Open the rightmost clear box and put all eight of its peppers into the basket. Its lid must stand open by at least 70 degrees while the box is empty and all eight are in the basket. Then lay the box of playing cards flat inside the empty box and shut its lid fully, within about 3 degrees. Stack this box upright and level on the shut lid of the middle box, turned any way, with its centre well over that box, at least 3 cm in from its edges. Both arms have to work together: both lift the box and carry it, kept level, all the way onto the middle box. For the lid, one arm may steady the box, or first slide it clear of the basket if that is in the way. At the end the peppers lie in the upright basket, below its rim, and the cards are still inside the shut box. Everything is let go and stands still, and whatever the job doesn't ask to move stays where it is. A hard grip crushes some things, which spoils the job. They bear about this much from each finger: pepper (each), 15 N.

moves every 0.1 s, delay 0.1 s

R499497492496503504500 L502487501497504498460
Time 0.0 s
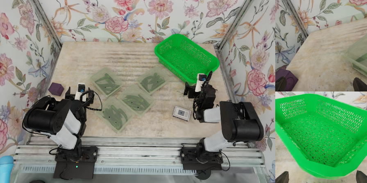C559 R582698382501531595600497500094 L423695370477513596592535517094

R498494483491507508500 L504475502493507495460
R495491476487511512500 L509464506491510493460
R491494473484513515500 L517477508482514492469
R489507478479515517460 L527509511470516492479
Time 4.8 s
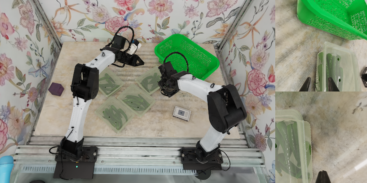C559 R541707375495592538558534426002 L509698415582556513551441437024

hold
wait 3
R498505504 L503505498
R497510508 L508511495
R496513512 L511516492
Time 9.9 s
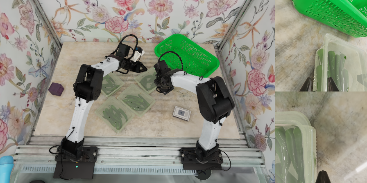C559 R537713383497593537558532425001 L514708411581556514552441438024

R498499502
R498499502 L502499499
R498499502 L502499499
R499499502
R499499502
R499499502
R499499502
R499499502
R499499502
R499501505501497501500 L499499500499499501500
R499502508501493501500 L496499500497497503500
R499504512501489501500 L493499501496495505500
R499506514501486501500 L490499501494493506500
R500506516501486501500 L489499501493492507500
R500504516501486501500 L489499500493492507500
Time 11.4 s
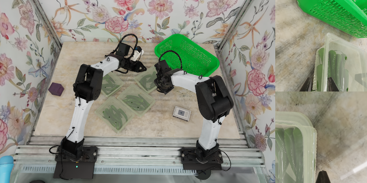C559 R537715385494593537564532430001 L513708412579559515555441441024

R498502513501487501500 L490499499494493507500
R498501511501487501500 L490499498494493506500
R497501510501487501500 L490499498494493506500
R497500508500489501500 L491499498495494505500
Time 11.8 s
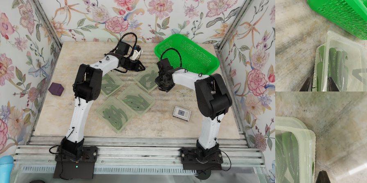C559 R537716388490592537571532437001 L511708413576563516561441447024

R496498505500492501500 L494499497496496504500
R497495503500494501500 L495499497497497503500
R498495501499496501500 L497499497497498503500
R498496500499496501500 L497499497498498503500
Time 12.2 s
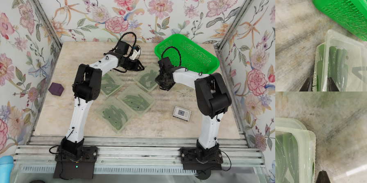C559 R537716391489592537574533441001 L509709413574565517564441451024

R498497499499497501500 L498499497498499503500
R499498498498497501500 L499499496
R499498498498498501500 L499499496
R499499498498498501500 L500499497
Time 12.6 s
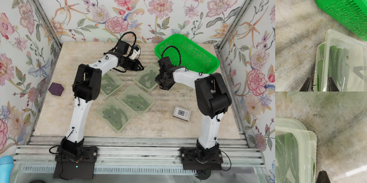C559 R537716391488592538574533442001 L509709413573566517565441452024

R499499498 L500499497
R500500497 L501499497
R500501497 L501499496
R500501497 L501498497
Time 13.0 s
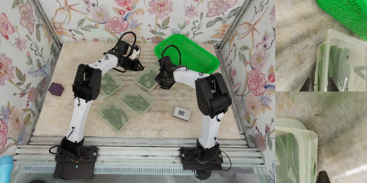C559 R537715391487592537575534443001 L509709413572567517565441452024

R500501497 L501499497
R500501497 L501498497
R500501497 L501498497
R500502498 L501498497
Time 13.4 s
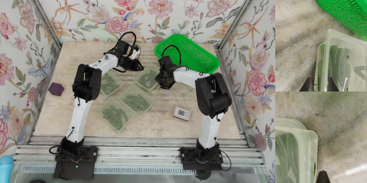C559 R537715391487592537575534443001 L508709413572567517565441452024

R500501498 L501498497
R500501498 L501498497
R500501498 L501498497
R501501498 L501499497
R501501498 L501498497
R500501498 L501498497
R501501498 L501498497
R501501498 L501498497
L501499498
L501499498
L501498499
hold
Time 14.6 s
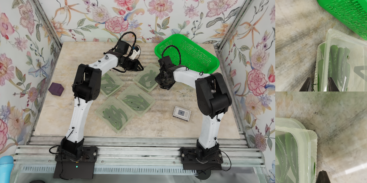C559 R537715390486592536575533443001 L508709412572568516566441453024

hold
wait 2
L502495500
L503491500
L504487499
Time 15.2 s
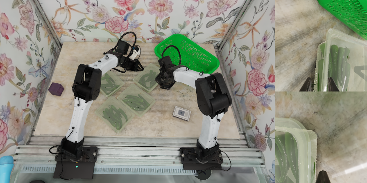C559 R537715390487593535575533443001 L508709412571568516566442453024

L505483498
L506478498
L508473498501500497500
R500500502 L511468498502501496500
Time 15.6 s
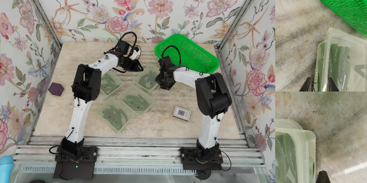C559 R537716390487593535575532443001 L507708410569571516569443455024

R499499503 L514464499503501495500
R499498503 L518459499504502495500
R498498503 L521455498505502494500
R498498503 L523454497505502493509
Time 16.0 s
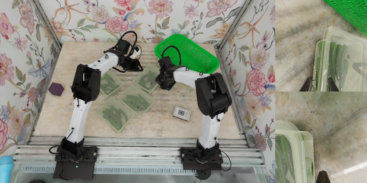C559 R538716390488593535576531442001 L507706409567573515571444457024

R497498503 L524455494504503493509
R497497504 L525458493502503492514
R496497505502500502500 L525462491500503491510
R495497505502500502500 L525468488496503487506
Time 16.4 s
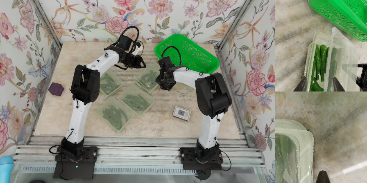C559 R538716389489593534576530442001 L510697409568571518570444456038

R495497505502500503500 L526472487493503484500
R495497505502500503500 L524478489494504485500
R496497505502499502500 L519484492496504488500
R496497504502499502500 L515490494498504492500
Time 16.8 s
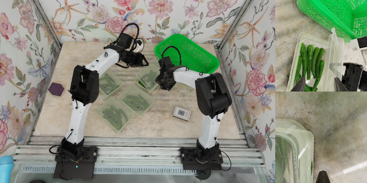C559 R538716389489593534575531442001 L514691407574566515565436459041

R496497504502499502500 L513493496499503494500
R496497504 L511495497500503495500
R496497504 L510495497500503496500
R496497504 L510496498500503496500
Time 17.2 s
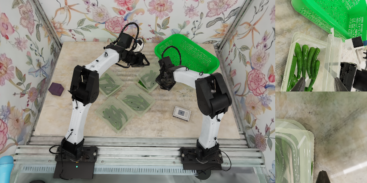C559 R538716389489593535575531442001 L515690406576564514563434459041

R496497504 L510496498500503496500
R496497504 L510496498500503496500
R502494494 L513493495500503496518
R508490484 L516491492500504496518
R515486474 L519488489500504495510
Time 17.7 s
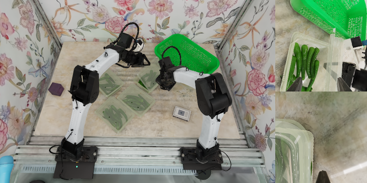C559 R539716389488593535575531442001 L516690406576563513562433459054

R520481467 L518486490500504495500
R525480466 L513484494500502495500
R529484463 L508481500501500496500
R535492459496500497500 L504478505503499495500
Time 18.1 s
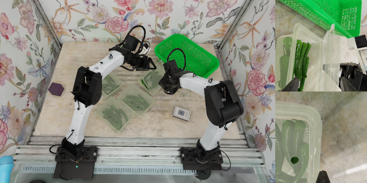C559 R541710382483590541574539445001 L523690398578563504559431458059

R539498454493500495500 L503475508504498495500
R540501451491500494500 L503471511505498494500
R540502449491500494500 L504468511506498494500
R541503446489500494500 L505465512507498493500
